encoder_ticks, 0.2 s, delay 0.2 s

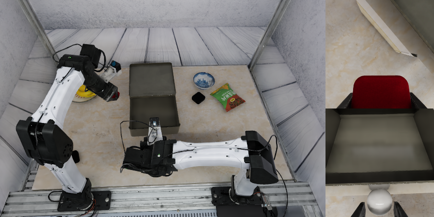R joints 82 98 79 -57 54 73, 183 21 184, 82 2 -58, 3 -100 1, 34. L joints -10 100 103 -75 12 26, 370 205 220, 27 -27 -93, -62 -78 4, 57. Camera -155 15 867, 57 -3 -82, -4 -100 2
2984,3162,2944,1400,2664,2874,34,1930,3191,3221,1196,2185,2343,57

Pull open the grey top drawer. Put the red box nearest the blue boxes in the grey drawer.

3045,3153,3005,1226,2668,2997,50,1783,3078,3192,1203,1993,2013,43
